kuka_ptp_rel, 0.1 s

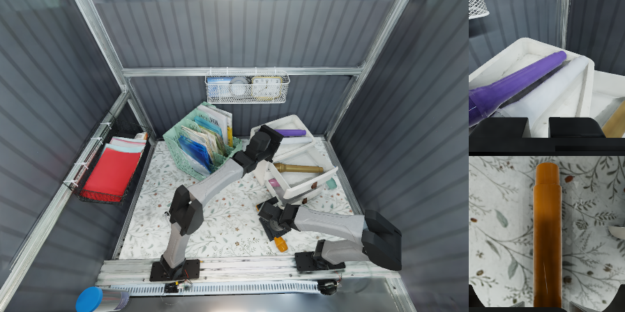R joints 57 77 40 -43 8 34, 108 -136 31, 22 7 -97, 37 -93 1, 55. L joints -48 119 111 -12 0 1, 413 -148 254, 64 -69 -34, -74 -67 -1, 0. Camera -107 54 899, 62 -3 -79, -6 -100 -1

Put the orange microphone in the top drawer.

R: PTP_REL {A1 0.00, A2 -0.18, A3 0.06, A4 -0.26, A5 0.00, A6 0.00}
R: GRIP(54.7)
